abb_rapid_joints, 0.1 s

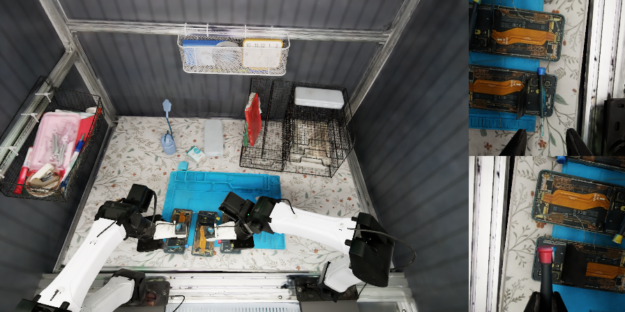R joints 59 91 64 -47 -11 -35, 141 1 110, -4 33 -94, 100 10 0, 8. L joints -13 59 44 -70 18 76, 140 218 118, -1 -34 -94, -100 -1 1, 35. Camera -95 23 932, 57 -4 -82, -3 -100 3
T_ROB_R: MoveAbsJ [59.3,91.2,64.1,-47.2,-10.6,-34.6], vmax, fine, tool0;
T_ROB_R: g_MoveTo 8.1;
T_ROB_L: MoveAbsJ [-13.0,59.2,44.0,-70.2,18.2,75.8], vmax, fine, tool0;
T_ROB_L: g_MoveTo 34.7;

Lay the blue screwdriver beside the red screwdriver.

T_ROB_R: MoveAbsJ [57.4,88.6,61.0,-44.9,-7.8,-24.8], vmax, fine, tool0;
T_ROB_R: g_MoveTo 0.0;
T_ROB_L: g_MoveTo 33.9;
